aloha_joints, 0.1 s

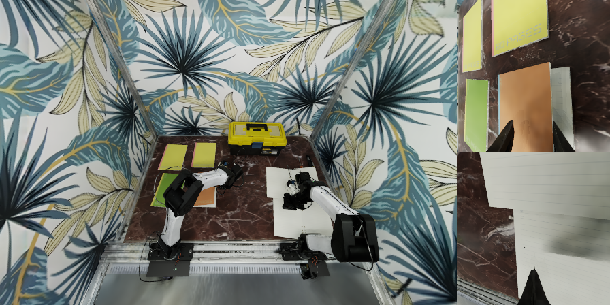R joints 0 74 39 -53 -20 6, 195 -247 46, 4 35 -94, -9 -93 -35, 0. L joints -43 116 77 -49 -44 -30, 351 135 47, 49 48 -73, -5 -82 -57, 39. Camera -137 46 906, 63 -1 -78, 0 -100 1
[-0.757, 2.016, 1.341, -0.850, -0.764, -0.531, 0.42, -0.009, 1.285, 0.685, -0.920, -0.348, 0.105, 0.00]

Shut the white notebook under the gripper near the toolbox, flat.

[-0.789, 2.091, 1.420, -0.888, -0.783, -0.623, 0.42, -0.009, 1.285, 0.685, -0.920, -0.348, 0.105, 0.00]
